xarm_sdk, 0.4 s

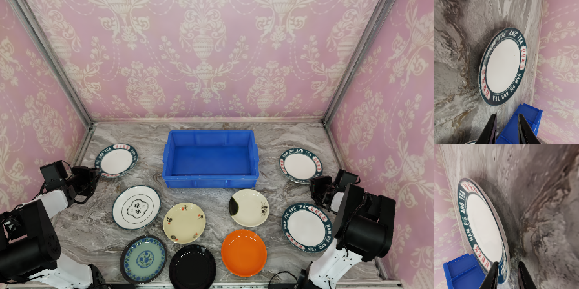R 380 -417 28, 74 12 -66, -66 -10 -75, 23. L 393 404 94, 79 -15 -59, 58 -10 81, 25. Camera -118 -49 887, 63 0 -78, 0 -100 -1
right.set_servo_cartesian([380.0, -417.1, 27.8, -131.7, 0.4, -80.7])
right.set_gripper_position(205)
left.set_servo_cartesian([393.1, 404.5, 94.4, 126.0, 0.6, 79.7])
left.set_gripper_position(222)

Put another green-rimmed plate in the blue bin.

right.set_servo_cartesian([405.9, -411.8, 21.9, -131.8, 0.4, -80.4])
right.set_gripper_position(215)
left.set_servo_cartesian([392.8, 404.2, 94.2, 126.0, 0.6, 79.7])
left.set_gripper_position(216)
